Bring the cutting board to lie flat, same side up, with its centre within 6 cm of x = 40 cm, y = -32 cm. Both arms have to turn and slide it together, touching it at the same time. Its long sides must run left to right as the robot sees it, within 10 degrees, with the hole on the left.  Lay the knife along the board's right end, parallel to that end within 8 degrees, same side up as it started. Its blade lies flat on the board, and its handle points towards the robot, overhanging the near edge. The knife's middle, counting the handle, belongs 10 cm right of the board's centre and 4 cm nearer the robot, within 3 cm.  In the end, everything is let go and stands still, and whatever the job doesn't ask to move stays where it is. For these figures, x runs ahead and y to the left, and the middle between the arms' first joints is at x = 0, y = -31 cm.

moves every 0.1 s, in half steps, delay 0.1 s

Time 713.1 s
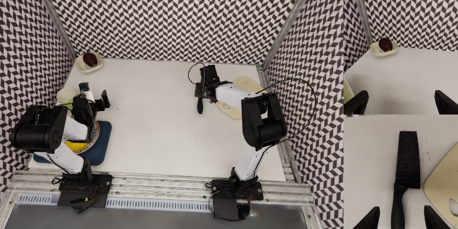C558 R543691410504578562599504489058 L412683400490518598599497511088

R491524495473512498500
R493524491476510498500
R494522489478510497500
R494522495479510499500
R492520496479508499500
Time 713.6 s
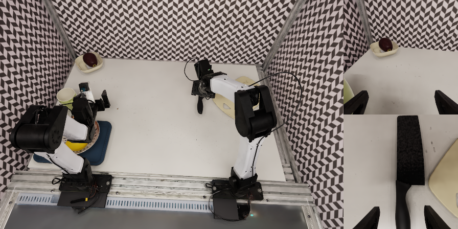C558 R540695411507587549598502483058 L412683400490518598599497511088

R491520495479508499500
R491518495482506499500
R493516491484506499500
R496512488490504500500
R499510488492504499500
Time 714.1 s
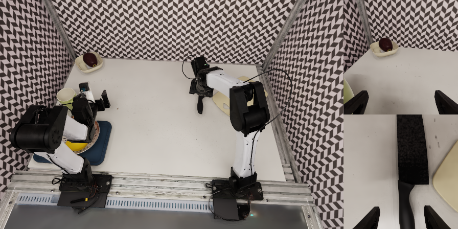C558 R539697412508590543598500480058 L412683400490518598599497511088

R499506493494502499500
R498506494
R496506495
R498504497
R499504498
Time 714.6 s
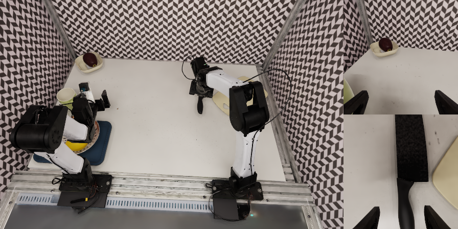C558 R539697411509591541598500479058 L412683400490518598599497511088

hold
hold
hold
R502518499
R503536498500496500500
R503550498
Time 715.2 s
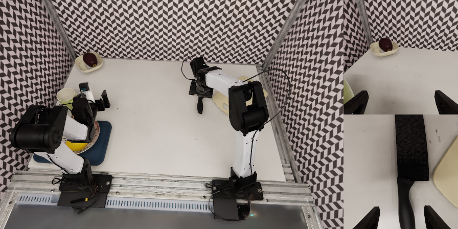C558 R539698411509591540598500479058 L412683400490518598599497511088

R505556496
R502550499500494500500
R501538502503494500500
R501524502503494500500
R501522502503494500500
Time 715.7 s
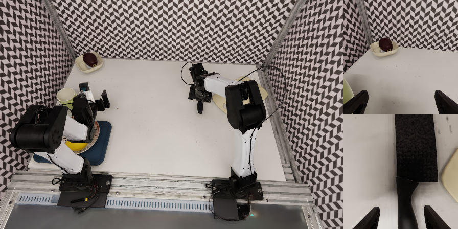C558 R538706410508592539598500480058 L412683400490518598599497511088

R502524499
R502528496
R504532495
R503530498
R503524498
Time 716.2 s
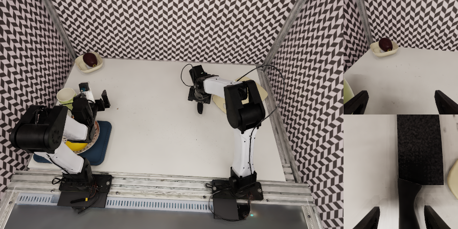C558 R538709410507591540598501481058 L412683400490518598599497511088

R504516495
R504512495
R505510494
R505510494
R505510494
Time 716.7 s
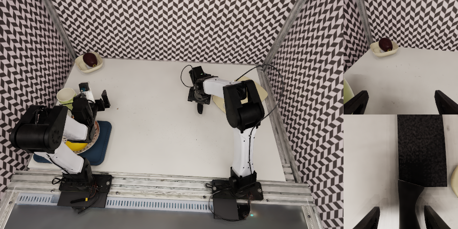C558 R538710411507591541598501481058 L412683400490518598599497511088

R504508495
hold
hold
hold
hold
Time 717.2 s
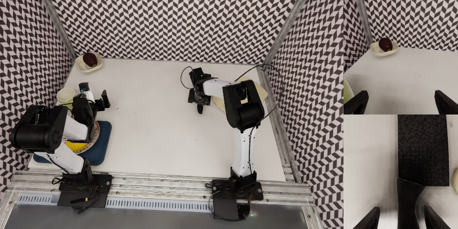C558 R538712410507591540599500483058 L412683400490518598599497511088

hold
R503498500500502500460
R503498500500502500460
R502498499500502500460
R500498500500500500473
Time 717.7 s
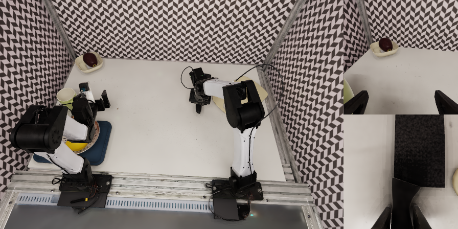C558 R538712410507591540599500483027 L412683400490518598599497511088

R500498500500500500473
R500498500500500500473
R504472492
R511446484
R528422451500510500490
R542402424500520500490
R549406416506528501490
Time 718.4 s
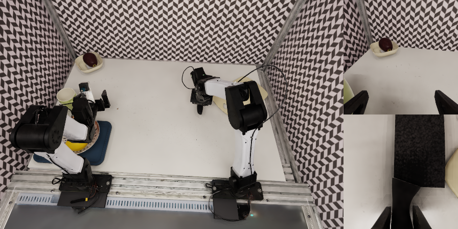C558 R540708405508593537598499482027 L412683400490518598599497511088

R551422425510532500490
R553444431509534498490
R543464454506528495490
R543468454506530495490
R545470450509530495490
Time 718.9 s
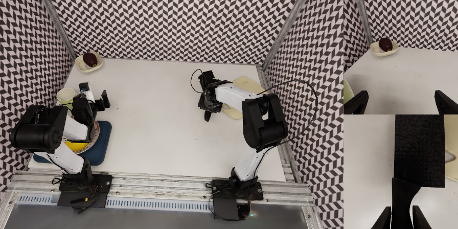C558 R548699389512593534594500467027 L412683400490518598599497511088

R553468434509534495490
R544466453512528496490
R545470457512530496490
R548480450511530494490
R555486434509534493490
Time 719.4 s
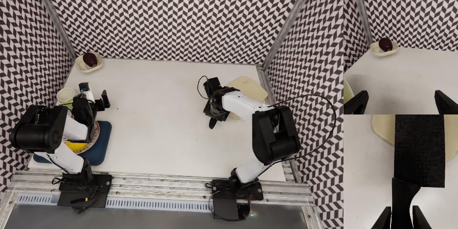C558 R555698376517593532588500452027 L412683400490518598599497511088

R544484453509528493490
R544486456509528493490
R547492453509530493490
R555498434509534493490
R546494452509528493490
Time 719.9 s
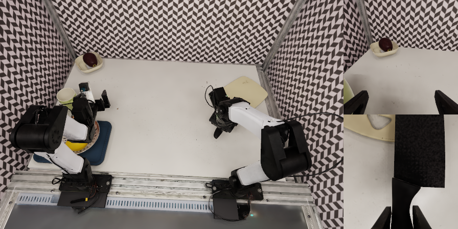C558 R562699364522593529580500440027 L412683400490518598599497511088

R544500456509526493490
R546510454508526491490
R550518446508528491490
R540508464508522491490
R532508480511516491490
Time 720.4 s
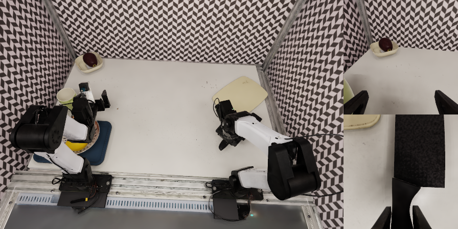C558 R568704351526593524570498429027 L412683400490518598599497511088

R528510491511510491490
R527516489509506493490
R524512494509504493490
R520504502511502491490
R515496509512500493490
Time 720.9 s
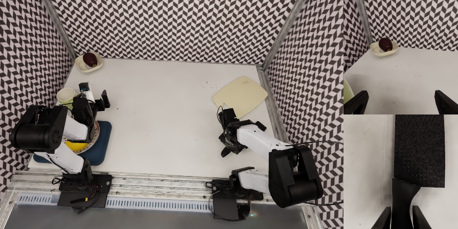C558 R572709346528593523567499425027 L412683400490518598599497511088

R515498509509500493490
R513502507507500492490
R512506506505500494490
R511510504505500494490
R510512503502500493490
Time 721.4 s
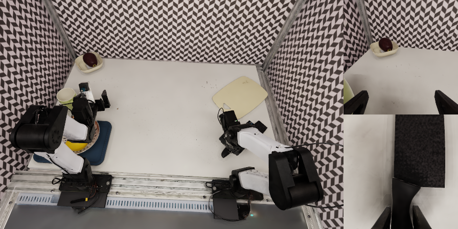C558 R573711346529592527566501425027 L412683400490518598599497511088

R508508501
R507504499
R506502498
R506500498
R506500498
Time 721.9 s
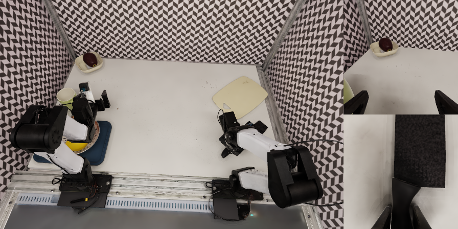C558 R573712347530591527566501425027 L412683400490518598599497511088

R506500498
R506500498
R504500499
R504500499
R504500499
R504500499
R504500499500500497517 L529498498489500493460
R504500499500500497517 L556494494479502486460
R504482502500500497516 L581488493471502479460
R499464508 L582486495467498477460
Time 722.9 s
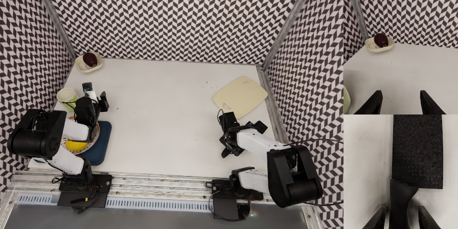C558 R574712346532591527566499425043 L420681399495524597599493507040

R496456511 L562510492464494480460
R493440536501500507500 L557528486457492480479
R492434549496498511500 L559530482454492480500
R492440549493496513500 L556514484462494481500
R487454555488492517500 L560502486465494481500
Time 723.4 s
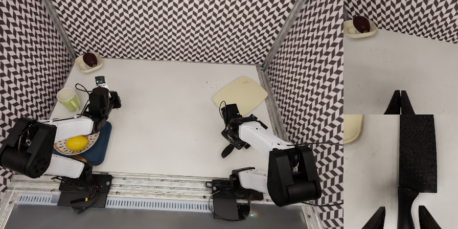C558 R576701354533591527565499424043 L437681398502544590598481508000

R483468559483490521500 L561506483464492480500
R478474560484490522500 L562504485467494483500
R477476571487490525500 L565512485465494481500
R476478574485490527500 L565520483461494482500
R477484571487490525500 L562518482464494483500
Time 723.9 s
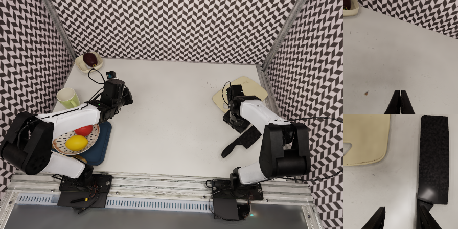C558 R576697365527594519567496426043 L449680397507558581595472511000

R476490574487490525500 L569512482465496481500
R475492572485490527500 L574512481464498480500
R477494571487492525500 L572514482464498480500
R476498574487492525500 L577514481463500478500
R475502572485492527500 L580516479461500479500
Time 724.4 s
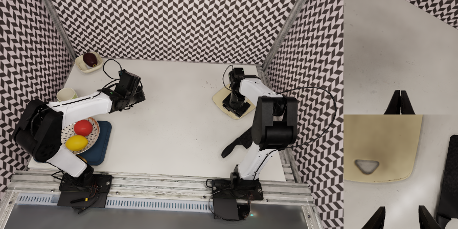C558 R576697384517598512571496430043 L465682396516573567591463519000

R476504564485492527500 L574514478464500480500
R476508554487494525500 L574514478465500481500
R475506537487494523500 L564514478468500482500
R476504531489496521500 L560514479471500485500
R478504527490496520500 L551512481475502487500
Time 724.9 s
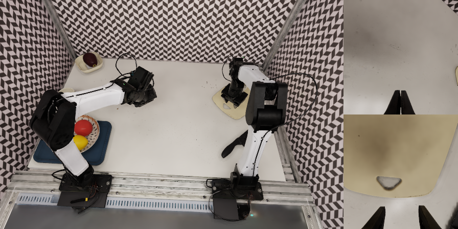C558 R575699396510599506573497432043 L478684394524581553587457526000

R479502516492498519500 L536508485480500490500
R481502512493498518500 L530504487484500492500
R482502509495500516500 L529502488487500493500
R481502512497500515500 L530502490488502494500
R481502512495500514500 L528502491488502494500
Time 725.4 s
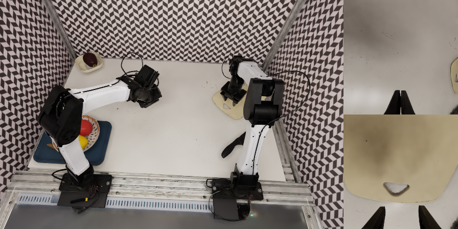C558 R575701400506600502574497433043 L484686392530584545584454530000

R481502512495500514500 L527502492488502494500
R481502512497500515500 L527502492489502496500
R482502509497500515500 L524502492489502496500
R482500506498500514500 L519502492493502498500
R482496503497500512500 L512500493494502499500
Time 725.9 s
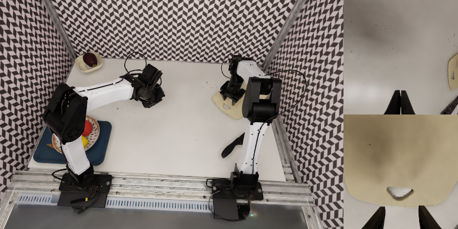C558 R574702402505600501575497434043 L488687392532585541582453532000

R482494503499500511500 L508500494
R482494503500500513500 L508500494
R483496501500500513500 L509498495
R486498501499500511500 L508498497
R490498500498502507500 L508498497
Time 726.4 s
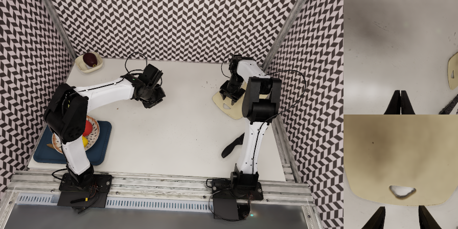C558 R573702402502600500575499434043 L488687392533586540582453532000

R496498501 L503500498
hold
hold
hold
hold
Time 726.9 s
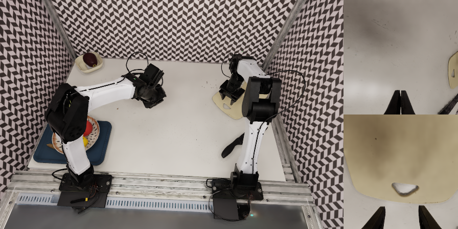C558 R572702402499600499575500434043 L489687391533586539583454533000

hold
R503510500502500499460
R506522501502500499460
R507534499502500499477
R508540497
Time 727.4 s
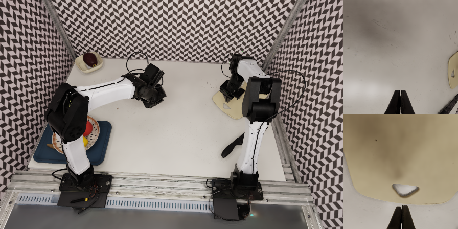C558 R572703403499600500575501434000 L489687391533586539583454532000

R506538498
R503536500
R501532502
R502534499
R502534499
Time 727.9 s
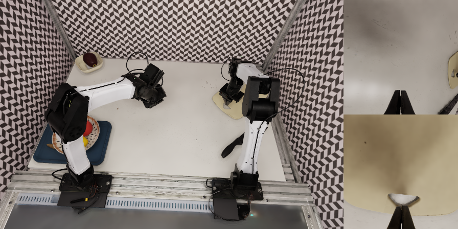C558 R573708402499600500574501433000 L489687391533586539583454532000

R500534497
R502530499
R502528499
R498528494500498500500
R494530489497498500500
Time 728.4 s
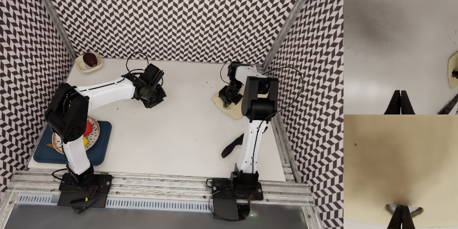C558 R573712402499600500574501433000 L489687391533586539583454532000

R491528482494498502500
R486530473490498503500
R482534463486498505500
R478536459484498505500
R473536452484498505500
R464534444482498506500
R454532434481498508500
R445532426479498509500
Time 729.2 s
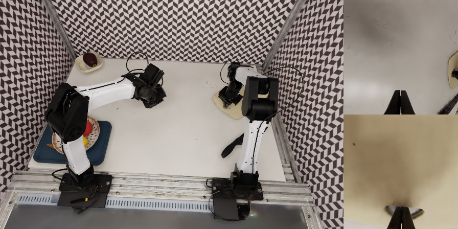C558 R573713402499600501574501433000 L489687391533586539583454532000

R437526422479498509500
R433526420479498509500
R429528418481498508500
R426528418481500508500
R426528418481500508500
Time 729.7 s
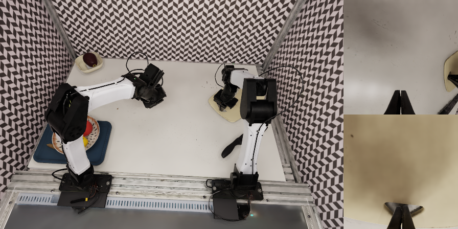C558 R565713395499600500575501434000 L489687391533586539583454532000

R428526417482500506500
R415530409483500508500
R409528399482500506500
R417528410481500508500
R434532422483504508500
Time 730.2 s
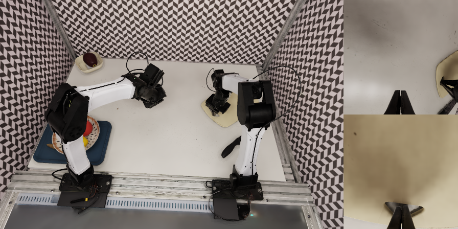C558 R555713389499600500576501435000 L489687391533586539583454532000

R455534432483504508500
R452536431482502506500
R452534431482500506500
R453534430482500506500
R453528430482498506500
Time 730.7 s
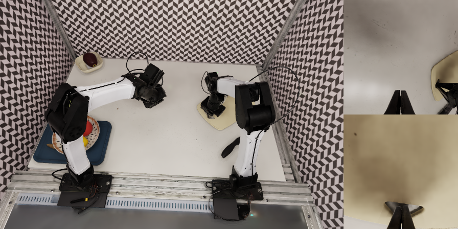C558 R549713386499600501575502433000 L489687391533586539583454532000

R446532423481498508500
R450530422481498505500
R460526432481498505500
R469528438482500503500
R471524436482500503500
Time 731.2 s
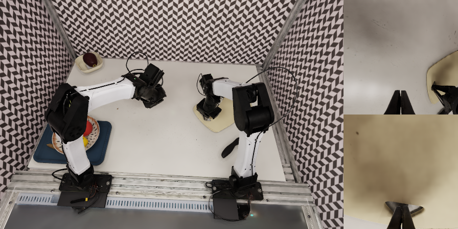C558 R545713383499600501575502434000 L489687391533586539583454532000

R472522438482500503500
R477524442482498503500
R483522445482498503500
R485522448482498503500
R485520448482498503500
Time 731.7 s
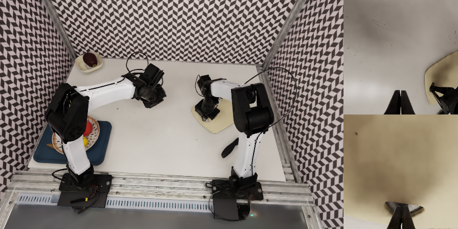C558 R543713381499600501574502433000 L489687391533586539583454532000

R500500500500500500500
hold
hold
R495500496
R495500496
R496500498
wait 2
R499486498 L519498495499498498500
R499472498 L539496492498498497500
R505450509503504500500 L564494488494498495500
R509432521508506501500 L575496485492496496500
R510436523511506501500 L551500488492494499500
R520432535514508502500 L542506485490492500500
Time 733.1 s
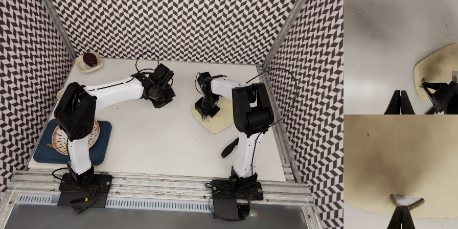C558 R542708383498600501574502433000 L503685390538585537581450531000

R531428550516512501500 L537510486488490501500
R537422567518514501500 L547512486488490501500
R528438552516510501500 L533512487491492502500
R530456548512508499500 L532514485491492502500
R535470549509510498500 L531516488491492502500
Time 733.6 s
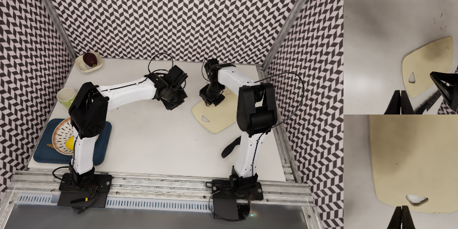C558 R546697393496599510569510428000 L513685387539585534579449535000

R543468568512512499500 L548516490491492502500
R537478557509510498500 L535516490492494503500
R537484557509508498500 L533522487492494503500
R537488560509508498500 L533526487491492505500
R542488577512508499500 L544528488491492502500
